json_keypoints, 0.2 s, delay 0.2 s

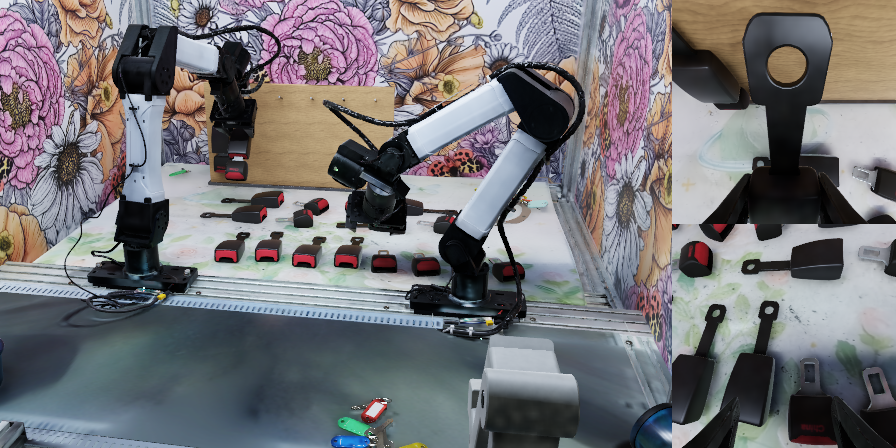R 148 -119 82, 65 16 -74, 14 -99 -10, 67. L 464 243 179, 61 -1 -79, 1 -100 1, 47. Camera -1079 -254 595, 91 16 -38, 17 -99 0
{"right": {"points": [70.3, -138.3, 171.4, 142.0, -75.5, 86.4, 153.8, -161.6, 77.8]}, "left": {"points": [390.9, 244.1, 274.0, 464.5, 210.0, 179.5, 464.1, 276.9, 178.7]}}

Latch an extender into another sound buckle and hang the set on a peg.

{"right": {"points": [65.9, -151.1, 161.4, 133.8, -98.4, 66.8, 144.6, -186.2, 67.0]}, "left": {"points": [401.9, 246.0, 289.8, 485.5, 235.9, 203.6, 485.1, 258.1, 203.4]}}
